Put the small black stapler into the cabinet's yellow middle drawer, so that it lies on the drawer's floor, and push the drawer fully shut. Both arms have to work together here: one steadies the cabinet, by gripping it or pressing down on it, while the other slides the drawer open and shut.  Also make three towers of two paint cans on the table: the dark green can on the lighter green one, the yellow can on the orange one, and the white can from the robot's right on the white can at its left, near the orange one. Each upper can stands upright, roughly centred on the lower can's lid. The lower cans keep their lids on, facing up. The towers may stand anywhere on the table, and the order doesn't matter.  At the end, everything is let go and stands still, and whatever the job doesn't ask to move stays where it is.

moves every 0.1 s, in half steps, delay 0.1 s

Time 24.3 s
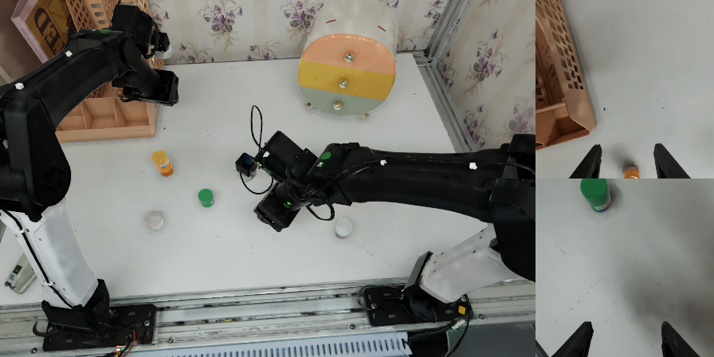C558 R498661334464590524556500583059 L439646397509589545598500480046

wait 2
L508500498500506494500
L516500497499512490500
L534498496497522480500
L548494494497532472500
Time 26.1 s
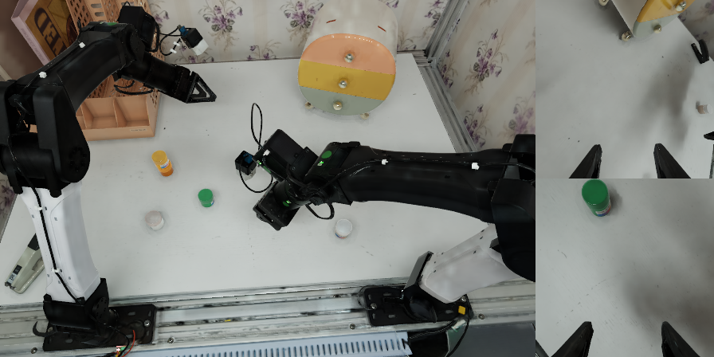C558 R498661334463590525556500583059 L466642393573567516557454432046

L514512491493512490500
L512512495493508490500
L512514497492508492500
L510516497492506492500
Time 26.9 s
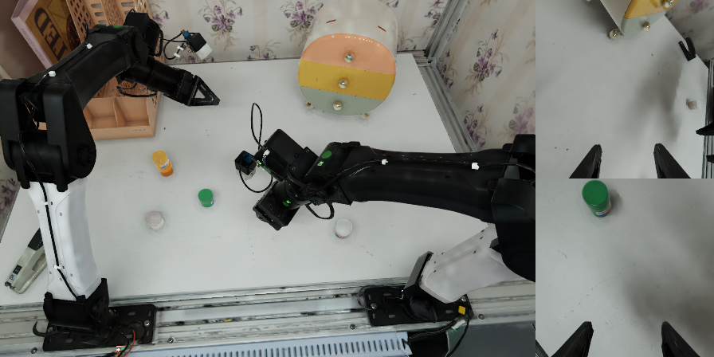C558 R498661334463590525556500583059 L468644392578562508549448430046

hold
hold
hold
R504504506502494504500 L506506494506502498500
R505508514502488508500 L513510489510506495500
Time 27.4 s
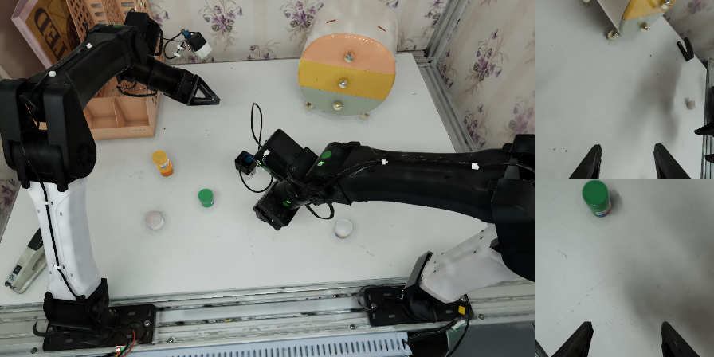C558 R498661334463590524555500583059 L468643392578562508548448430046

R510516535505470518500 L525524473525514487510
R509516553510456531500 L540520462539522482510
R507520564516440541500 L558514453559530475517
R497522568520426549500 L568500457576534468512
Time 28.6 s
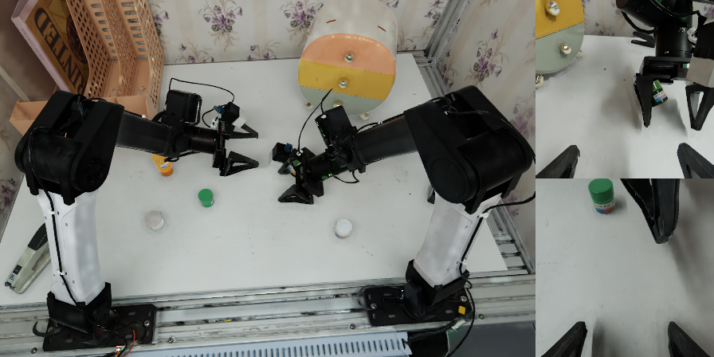C558 R504675354425566499502503600070 L492663371595530502504492400087

R496516496498494506500 L544510508510496497500
R498512494496496504500 L533506514506494498500
R498508492496496504500 L519502517504492498500
R500508492494496504500 L509498520504490500500
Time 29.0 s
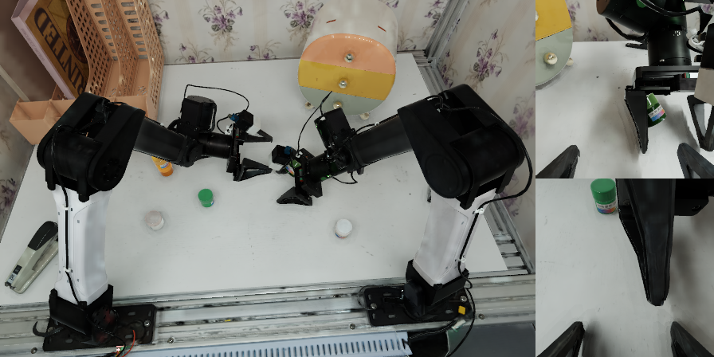C558 R503676355423564499499500600074 L501665370596526499499497400087

R500508492494496504500 L503498518504490500500
R501510490492496502500 L503498516504492502500
R500508492494498502500 L501500514502492502500
R500504494 L501500512502492502500
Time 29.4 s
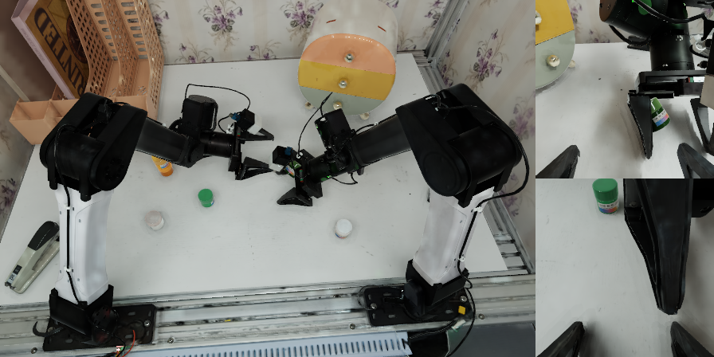C558 R503677354423563498498501600074 L501665371597526500500498400087

L501502510502494502500
L502502506
hold
hold
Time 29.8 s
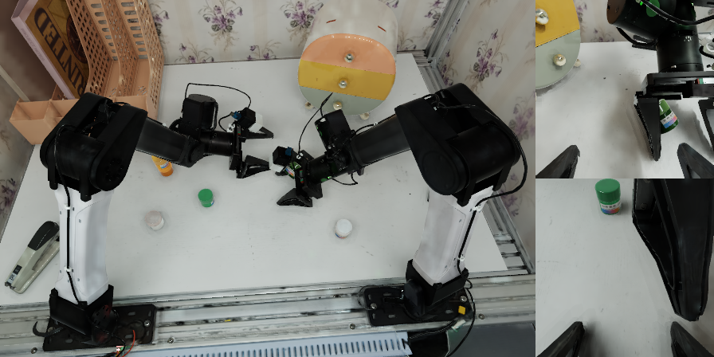C558 R503677354422562496497502600074 L501665372596527503503499400087

hold
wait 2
L508502494
L516502493
L528502491
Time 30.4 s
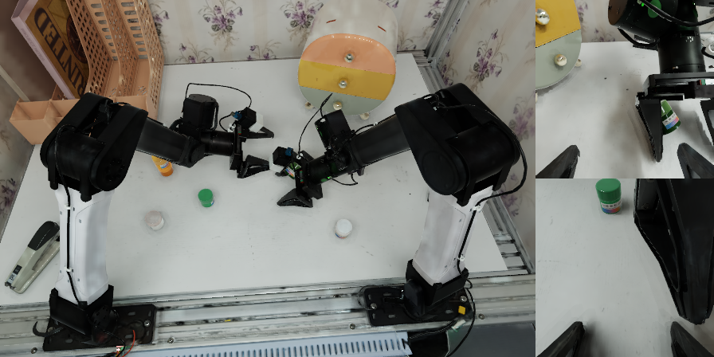C558 R503677353422563496497503600075 L502665372596527503503500400087

L532502492
L530504498
L526506501
L520506507
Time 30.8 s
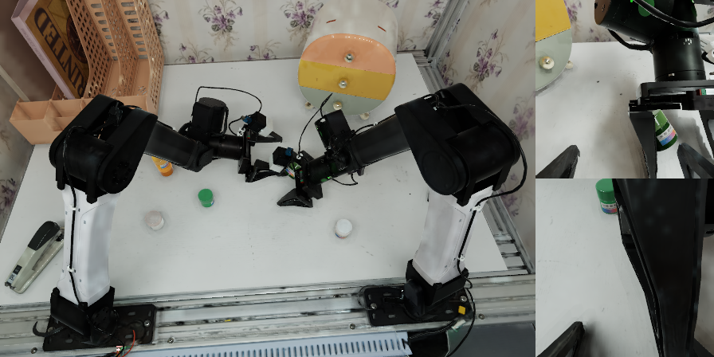C558 R503677353422563496497503600075 L507666370596527502502499400087

L516508507
L514506507
L514506507
L516510507
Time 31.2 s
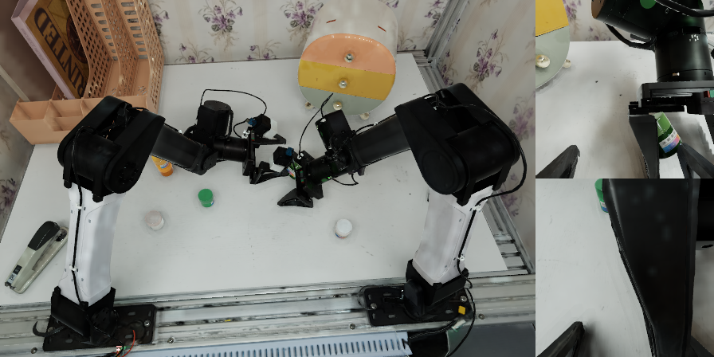C558 R504677353422563496498503600075 L509668370596527502503498400087

L518514505
L518518503
R496498498 L518520501
R494498498 L518518501
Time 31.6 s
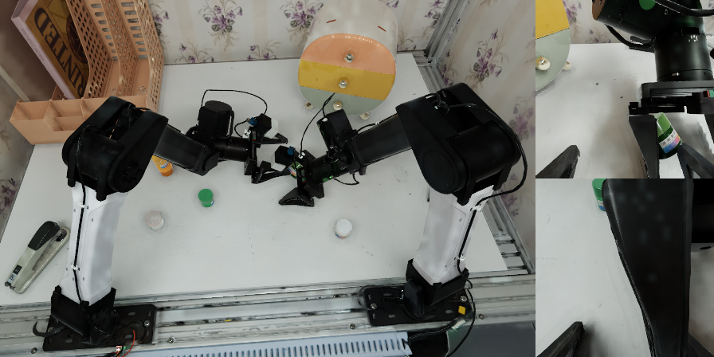C558 R505677354422563497498503600075 L510668370597525501502498400088

R494498498 L516518501
R494498498 L516518501
R494498498 L516518501502496504500
R494498498 L516518501502496504500
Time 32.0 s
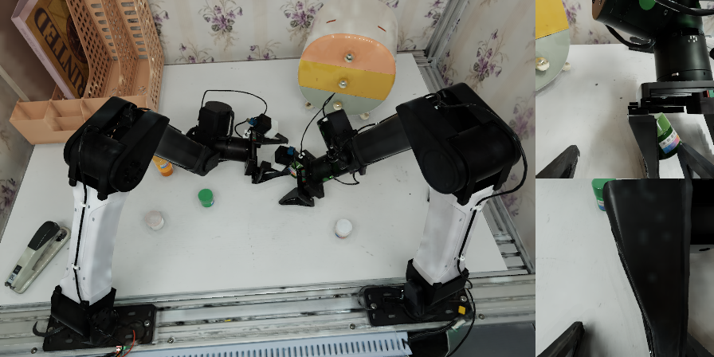C558 R505678354422563497498503600075 L510668370597525501502498400088

R494498498 L516518501502496504500
R494498498 L516518501502496504500
R494498498 L516518501504496506500
R494498498 L514518501504496506500
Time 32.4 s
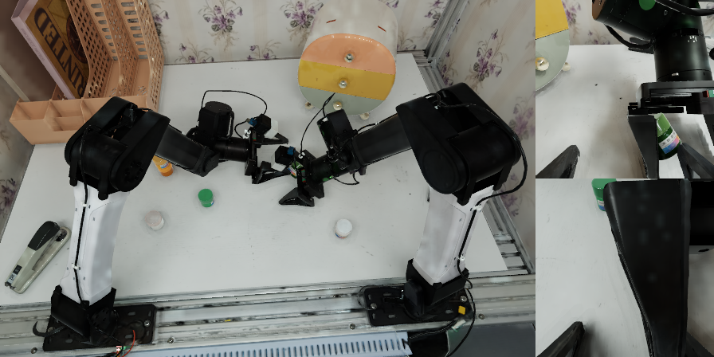C558 R505678354422563497498503600075 L510668370597524501501497400088

R494498498 L514516501504496506500
R494498498 L516518501502496506500
R494498498 L516516501504496506500
R494498498 L514518501504496506500
R494498498 L524524501504496506500
R494498498 L532530504504496506500
R494498498 L542540504504496506500
R494498498 L550548505504494506500
R492498494 L552554503504492508500
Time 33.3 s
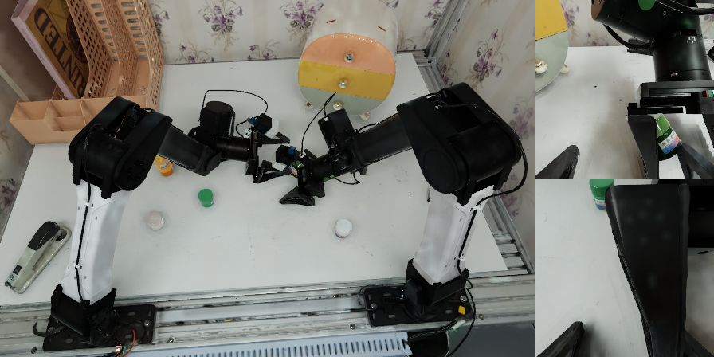C558 R505678355422563498499502600075 L511668370597523499500497400088

R489498489 L554558503503490510500
R487498485 L550556501503488514500
R483498483498494502500 L546554500503486516500
R483496481496494502500 L524534505505484514500
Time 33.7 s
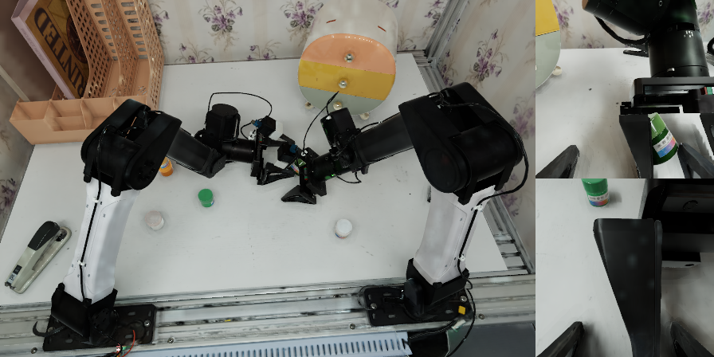C558 R506678356423564500500501600075 L516672369598521496497496400088

R491496486496496502500 L485500519508486508500
R504498500 L439466523504488504500
R508498504 L409442519504490504500
R508498502 L393426521504490502500
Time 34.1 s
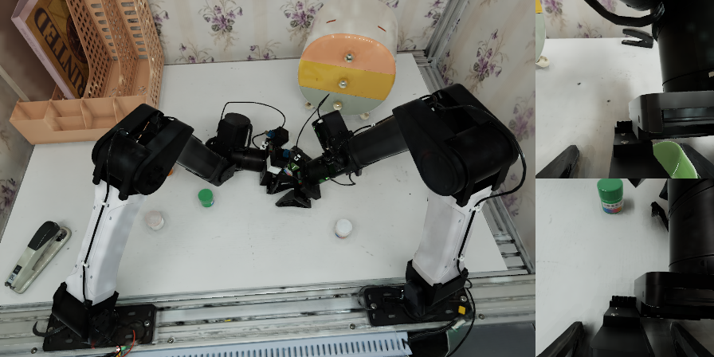C558 R502677353423563496496501600075 L517675367596526498500496400088

R508500500 L399412519508494500500
R504502496 L425422512510498499500
L448440497508504498500
L475466483504508498500
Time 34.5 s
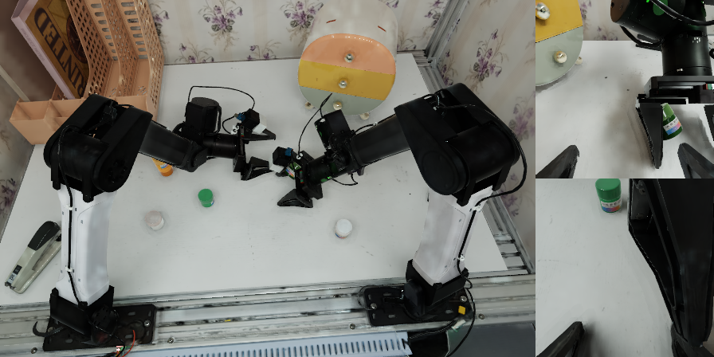C558 R504677353422563496497503600075 L502665372596527506507498400088

L487484475500508500500
L493486480500508500500
L495480484502506498500
L497476486504506496500
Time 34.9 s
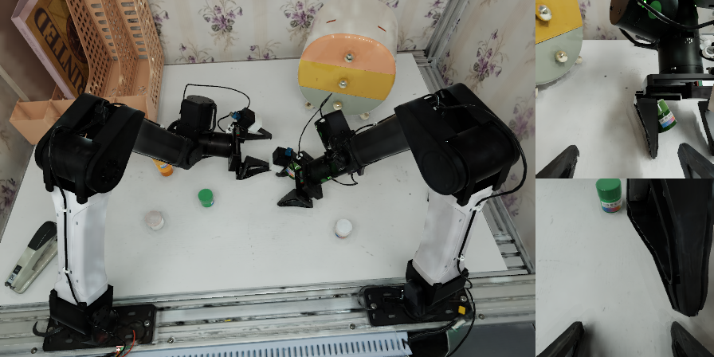C558 R504677353422563496497503600075 L501665371596528505506497400088

L497474488504506496500
L497476490504506496500
L498484494
L498494496
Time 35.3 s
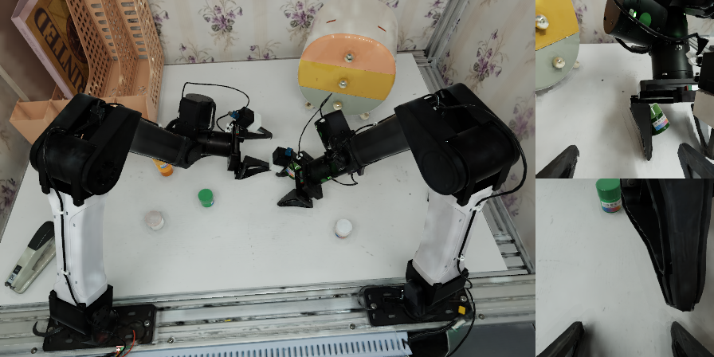C558 R504677353422563496497503600075 L501662370596527503503499400088

L498504498
L498504500
L498504502
hold
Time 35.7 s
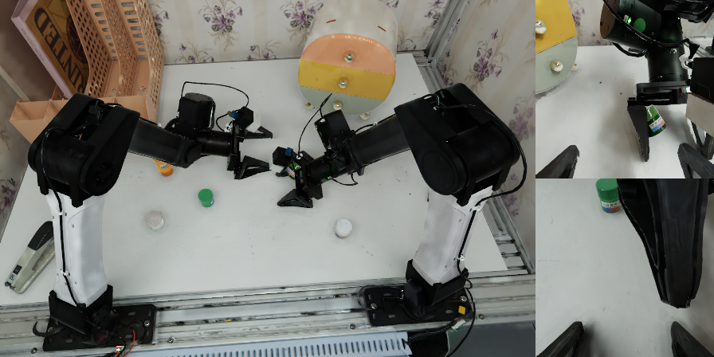C558 R503677353422563496497503600075 L501661369596526502502499400088

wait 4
R510492501498502506500 L500500502492496500500
R518484501497504512500 L502498502484494497500
R528470501495508520500 L504494504468492492495
R532454502493508528500 L506488508457490488495
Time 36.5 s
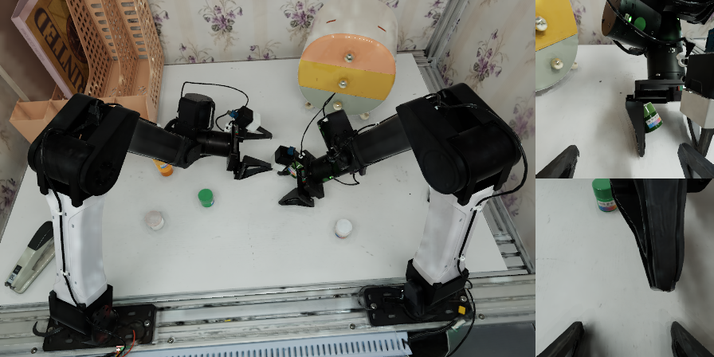C558 R505677354422562498499503600075 L501661369597526502504495400087

R522442509492508534500 L507484510443486483492
R511436515490506536500 L509484510431484478494
R503438516490506536500 L509490510421482478491
R499440518488504535500 L509494510415482476494
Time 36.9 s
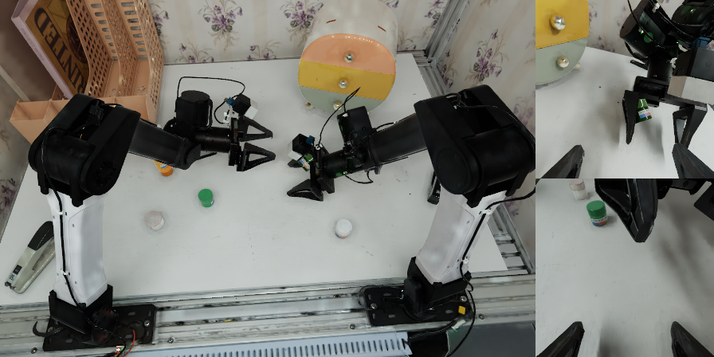C558 R510672357416553502506506600075 L501657371598520503508475404079

R497438524490506536506 L511492511413482476492
R497436528492506536506 L511488511415482476495
R498436532492506536506 L513486511415482476492
R498438532492506536500 L513484515417480476494
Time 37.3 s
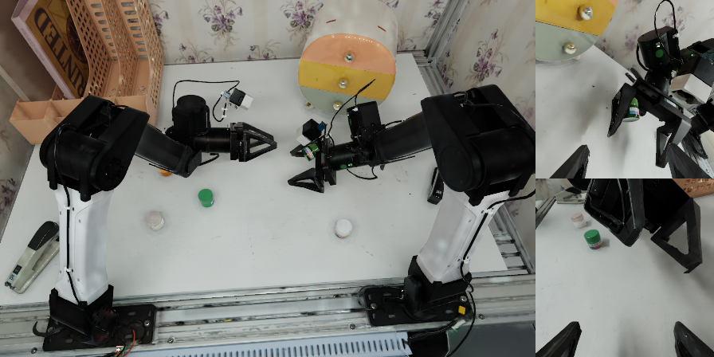C558 R511665362408540505511512599081 L502655372599510506511434426067

R500440532492506534500 L515488517415480476492
R500444532490504534500 L517490517415480476495
R500450530488504531500 L521492517415480476493
R503456528488504531500 L523494517415478476495
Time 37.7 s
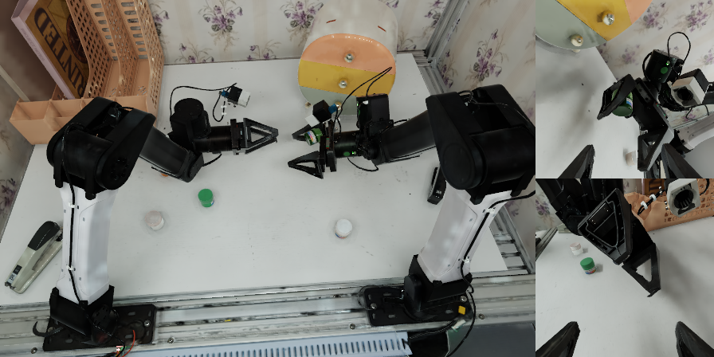C558 R511656368404526510514516598083 L503651373599503511507410458057

R503462524489504527505 L529496519415480478494
R503468518491502524505 L533500520417482480500
R502480508493500516500 L537506522425486482500
R502490502496498510500 L539508524435490485500
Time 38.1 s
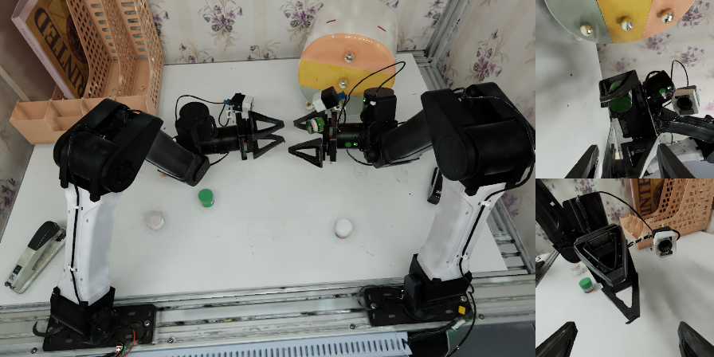C558 R511650373402515513516522596087 L507649374599500517500400496051

R502500498498498506500 L535508526453492488500
R502506496 L527508523464492490500
R502510496 L517512519476492495500
R502512494 L511514517484492497500
